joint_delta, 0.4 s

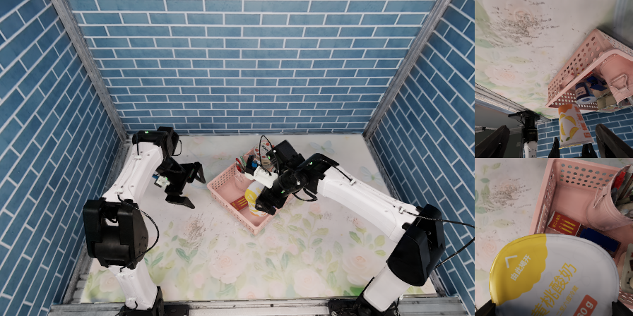R joints 41 97 87 -55 -8 -17, 300 -28 184, 23 38 -90, 85 -53 -1, 84. L joints -5 103 95 -83 30 -75, 316 188 184, -8 -49 -87, 94 -32 10, 89. Camera -115 77 874, 64 -2 -77, -2 -100 1

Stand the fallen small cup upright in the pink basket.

R504501513516503510487 L499487500490507506501
